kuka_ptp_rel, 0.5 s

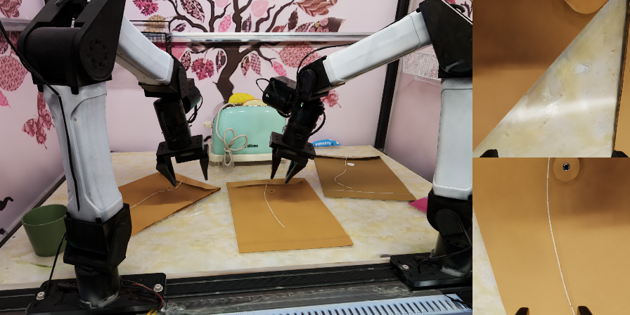R joints 42 96 70 -47 -5 53, 259 -49 98, 16 26 -95, -15 -95 -28, 33. L joints -23 88 62 -52 8 -21, 275 167 95, 15 -19 -97, -6 -98 18, 72. Camera -436 137 399, 93 -11 -34, -11 -99 0

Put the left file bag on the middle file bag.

R: PTP_REL {A1 8.86, A2 20.13, A3 24.03, A4 0.64, A5 -0.68, A6 22.89}
R: GRIP(33.3)
L: PTP_REL {A1 24.48, A2 17.69, A3 19.94, A4 -11.80, A5 5.25, A6 41.94}
L: GRIP(71.7)
